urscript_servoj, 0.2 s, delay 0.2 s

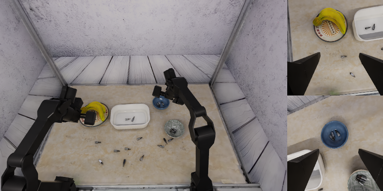R joints 13 118 109 -58 0 30, 477 -190 152, 39 10 -92, -25 -95 -21, 84. L joints -8 79 79 -68 0 0, 300 262 211, 38 -5 -92, -14 -99 0, 85. Camera -128 -56 885, 66 0 -76, -1 -100 -1
servoj([0.2340, 2.0549, 1.9061, -1.0101, -0.0030, 0.5260]) # right
rq_move(6) # right
servoj([-0.1346, 1.3745, 1.3765, -1.1835, -0.0029, -0.0010]) # left
rq_move(4) # left

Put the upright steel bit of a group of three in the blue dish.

halt
